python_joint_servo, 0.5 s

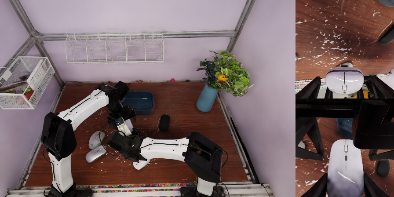R joints 68 101 65 -19 44 26, 267 38 137, 80 12 -59, 33 -91 26, 57. L joints -32 113 101 -74 18 -51, 309 53 147, -12 -29 -95, 33 -91 24, 88. Camera -127 -50 886, 63 -1 -77, -2 -100 0
right.servo_j([1.186, 1.767, 1.141, -0.335, 0.762, 0.447])
right.gripper.move(0.057)
left.servo_j([-0.557, 1.973, 1.762, -1.288, 0.308, -0.885])
left.gripper.move(0.088)

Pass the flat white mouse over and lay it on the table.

right.gripper.move(0.016)
left.servo_j([-0.557, 1.973, 1.756, -1.298, 0.310, -0.885])
left.gripper.move(0.084)
